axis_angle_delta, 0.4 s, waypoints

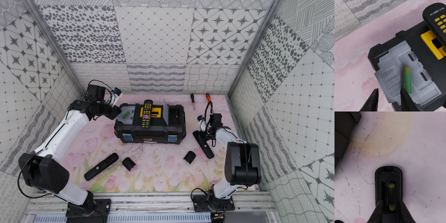R 361 -302 49, 41 17 -90, 37 -93 -1, 20. L 422 187 238, 55 -27 -79, -53 -84 -8, 29. Camera -86 -51 896, 60 -4 -80, -3 -100 2

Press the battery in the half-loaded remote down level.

right position: 1.6 0.6 0.6; rotation: -0.41 0.91 0.04 8.4; gripper: 2.1
left position: 0.0 0.0 0.0; rotation: -0.20 0.17 0.97 0.1; gripper: 2.8
